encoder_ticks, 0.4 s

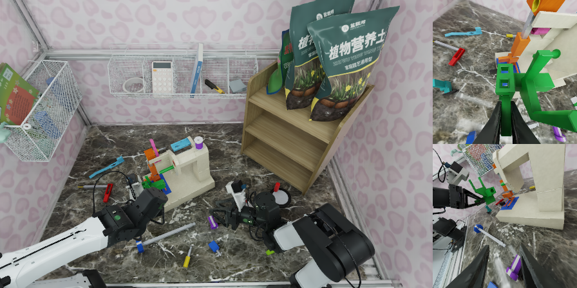R joints 28 89 15 60 -40 20, 248 -51 104, 36 91 -20, 77 -41 -49, 49. L joints -47 67 43 -34 -37 -57, 260 172 135, 72 9 -68, 29 -94 17, 12. Camera -122 -55 879, 64 0 -77, -1 -100 -1
2366,3065,2219,2727,1596,2279,49,1514,2813,2538,1661,1631,1397,12

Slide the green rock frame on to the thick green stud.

2363,3072,2222,2755,1580,2266,49,1524,2872,2527,1660,1463,1355,0
